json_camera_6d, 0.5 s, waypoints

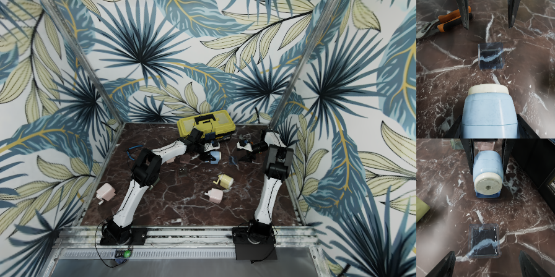R 192 101 969, -80 37 48, 0 -80 61, 73. L 37 104 977, 78 38 50, 0 79 -61, 55. Camera 896, 2 -62 -79
{"right": {"position": [0.192, 0.101, 0.969], "rotation": [-0.606, -0.479, -0.635, -0.005, -0.796, 0.605], "gripper": 0.073}, "left": {"position": [0.037, 0.104, 0.977], "rotation": [0.629, -0.477, -0.614, 0.004, 0.791, -0.612], "gripper": 0.055}}

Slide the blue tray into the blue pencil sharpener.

{"right": {"position": [0.190, 0.104, 0.969], "rotation": [-0.601, -0.488, -0.633, -0.005, -0.790, 0.614], "gripper": 0.073}, "left": {"position": [0.036, 0.107, 0.979], "rotation": [0.639, -0.483, -0.598, 0.007, 0.782, -0.623], "gripper": 0.048}}
